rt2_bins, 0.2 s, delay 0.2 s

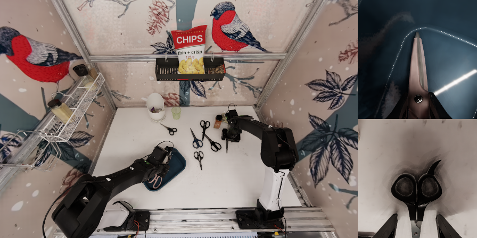R 421 -256 14, 14 -3 -99, -23 -97 0, 48. L 246 154 22, 38 -19 -90, -50 -86 -4, 25. Camera -51 62 796, 64 0 -77, -1 -100 -1

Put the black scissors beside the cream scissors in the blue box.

0 128 128 128 128 128 128 255 128 128 128 128 128 128 255
